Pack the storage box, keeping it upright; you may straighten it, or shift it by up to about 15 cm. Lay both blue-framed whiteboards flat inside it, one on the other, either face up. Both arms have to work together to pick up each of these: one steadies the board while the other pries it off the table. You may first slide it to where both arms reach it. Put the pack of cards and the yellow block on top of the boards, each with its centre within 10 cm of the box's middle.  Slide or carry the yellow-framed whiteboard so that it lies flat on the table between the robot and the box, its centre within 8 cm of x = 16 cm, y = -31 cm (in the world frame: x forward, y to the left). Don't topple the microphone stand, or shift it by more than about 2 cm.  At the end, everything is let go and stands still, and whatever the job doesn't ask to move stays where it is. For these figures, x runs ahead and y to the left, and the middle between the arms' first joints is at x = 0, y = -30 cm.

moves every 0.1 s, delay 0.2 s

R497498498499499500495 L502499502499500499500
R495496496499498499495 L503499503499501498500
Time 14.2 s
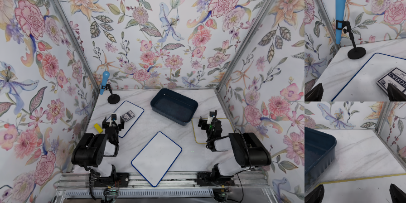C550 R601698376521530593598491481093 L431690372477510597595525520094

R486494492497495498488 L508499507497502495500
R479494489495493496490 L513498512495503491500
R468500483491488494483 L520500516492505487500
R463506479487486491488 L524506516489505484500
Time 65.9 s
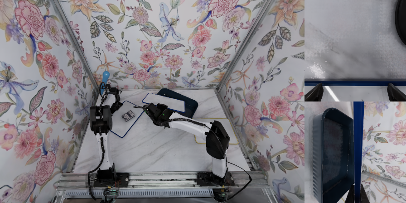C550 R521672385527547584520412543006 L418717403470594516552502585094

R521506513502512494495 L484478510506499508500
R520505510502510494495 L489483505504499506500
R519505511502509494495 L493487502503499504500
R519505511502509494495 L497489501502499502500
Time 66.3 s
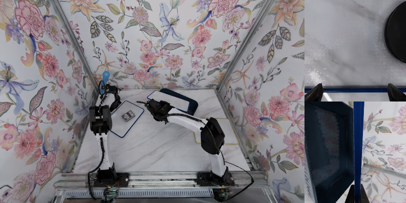C550 R525674389534547582524412541006 L414714406464591520552502586094

R518505510502509493495 L500491501
R515504509502508494495 L501496500
R514503507502507494495
R514503507502507494495 L502503498
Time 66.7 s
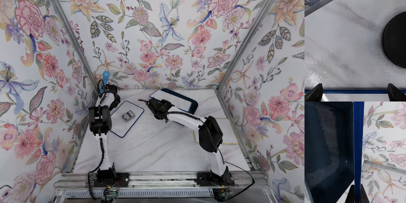C550 R529676392539547579526412539006 L413711407462590522551500586094

R514502507502507493495 L502503498
R513502506502506493495 L502502498
R511502504502505493495 L502502499
R510501502501504493495 L502502499
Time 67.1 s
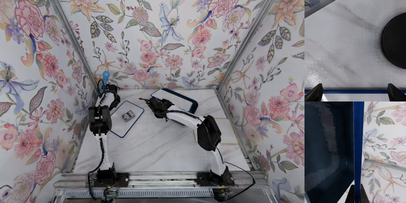C550 R530676394542546578527412538006 L413711407462590522551501586094

R509501501501503493495 L502502499
R508501502501503493495 L502502500
R508501502501503493495 L502502500
R507501501501503494495
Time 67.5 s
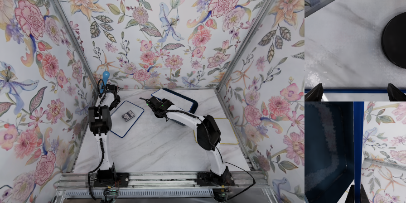C550 R531676394543546578527411537006 L413711406462590522551501586094

R506500501501502496495
R503498500
R501497500
R500498500
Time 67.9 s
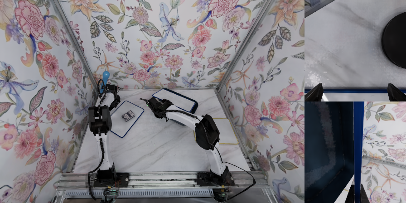C550 R532677395547543577524410536006 L413711406462590522551501586094

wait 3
R499503502
R499506503499501500495
R500516507498501501495
R502526510496501502495
R505534511495501502495
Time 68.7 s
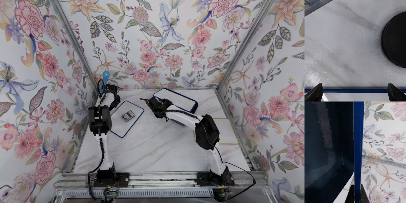C550 R533678396548543577523410536006 L413711406462590522551500586094

R504538512494500504495
R503538511494499505495
R502538510493498505495
R500535508493497504495
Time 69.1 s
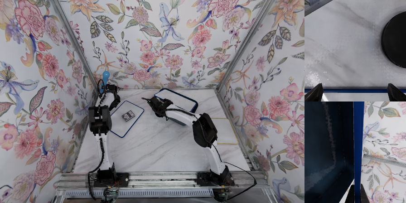C550 R536685400550545574526411537006 L413711406462590522551500586094

R499533506493497504495
R498531504494496503495
R497530502495497502495
R497525501495497502514
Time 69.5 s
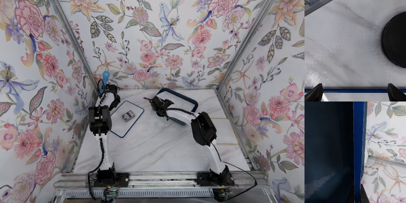C550 R537690402548548573528412539006 L413711406462590522551500586094

R497520501495497502500
R498515501492497504513
R499514500489497505500
R498514500486497507514
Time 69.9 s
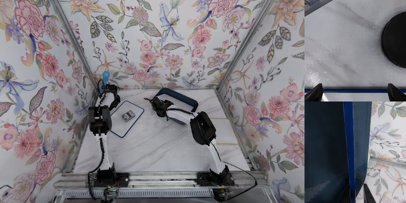C550 R537691403548548573529413539019 L413711406462590522551500586094

R498515499483497509513
R497521497481497510516
R496526494479497511510
R494531490479497511509
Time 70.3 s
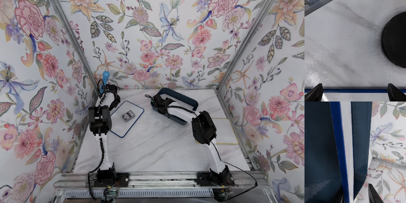C550 R538689405544558569534418547039 L413711406462590522551500586094

R493534488478497511505
R491536485478497512500
R490536483478497512500
R490535482478498512500
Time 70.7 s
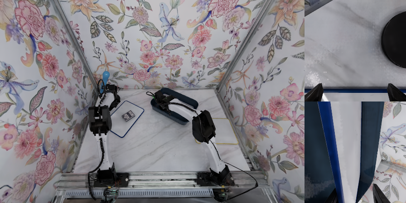C550 R537693405539568562539427556045 L413711406462590522551500586094

R489534481479498512500
R489530480479498512500
R488527478480498512500
R487517478482499510500
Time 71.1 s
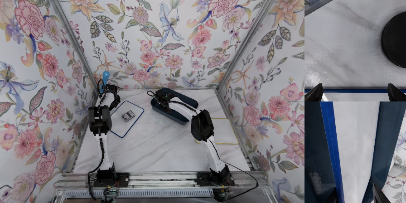C550 R536698402533579552544439566045 L413711406462590522551500586094

R487510478484499509500
R489498479486499507500
R491490480488499506500
R492481481489499505500
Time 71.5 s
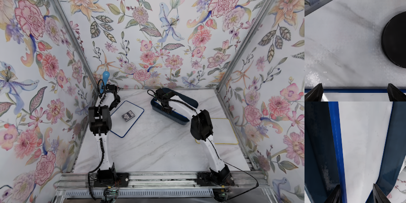C550 R534695400527585545548447570045 L413711406462590522551500586094

R494479481489499503500
R496494480488498502500
R497511479486498501500
R498524478485498500500
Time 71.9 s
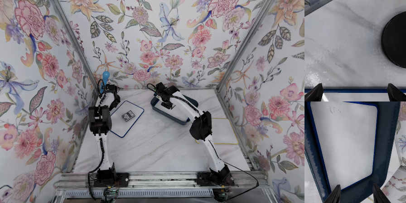C550 R533682401524585548550447568045 L413711406462590522551500586094

R495523482487498501500
R493520485489498502500
R492519487490498503500
R493516489492498503500
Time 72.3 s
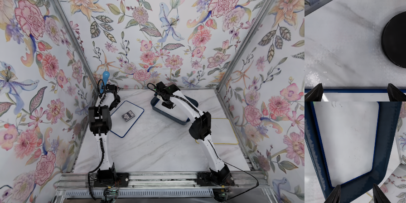C550 R534685398526587542549450572045 L413711406462590522551500586094

R494511492494499503500
R496506495497499502500
R498504497
R500503499
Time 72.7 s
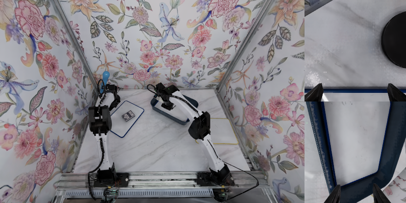C550 R533688396523590538549456575045 L413711406462590522551500586094

hold
R500498501
R500497501
R500496502
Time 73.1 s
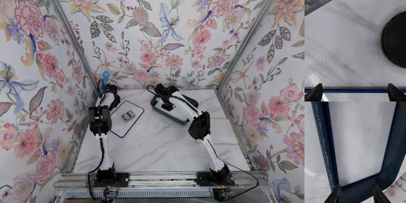C550 R533689395524590536549457576045 L413711406462590522551501586094

R500495502
R500494502
R500494502
R500495501
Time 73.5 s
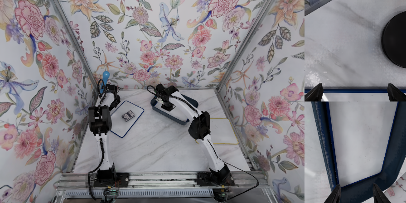C550 R533690395524590536549457576045 L413711406462590522551500586094

R500495501
R501495501
R501495500
R501495500
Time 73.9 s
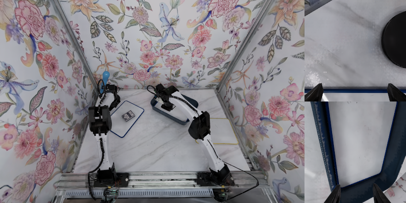C550 R533689396524590537549456575045 L413711406462590521551501586094

R501496500 L500499496
R501496500 L502499491
R501496500 L504499482
L506497474
L505489480504500500500
L505480493508500501500
L503483513509500501500
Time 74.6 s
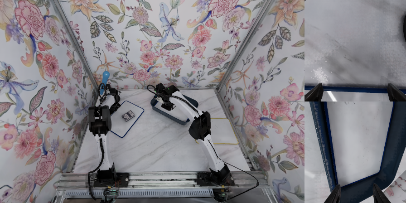C550 R533688396523590538549456575045 L414716397463592515551506586094

L501490523507500501500
L500493521505500501500
L499503519
L499511512
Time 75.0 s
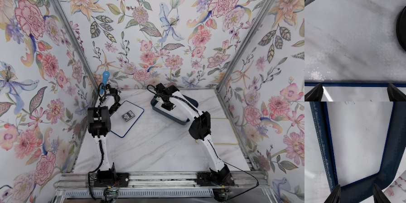C550 R533688396523590538549456575045 L414713403463590522551500586094

L499512512
L499508508
L499506505
L499505503
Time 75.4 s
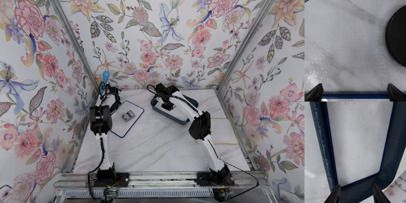C550 R533688396523590538549456575045 L414717407463590522551501586094

L499507503
L499507502
L499507501
L499507502
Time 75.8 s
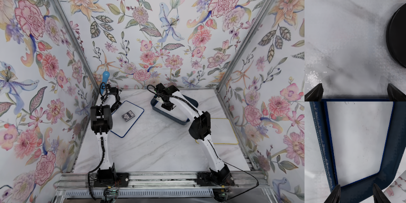C550 R533688396523590538549456575046 L414719407463590521551502586094

L499506502
L499506501
L499506499
L499505498
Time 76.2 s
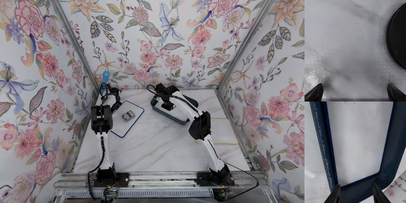C550 R533688396523590538549456575046 L414720408463590522551501586094

L499504498
L499504498
L499504497
L500503498
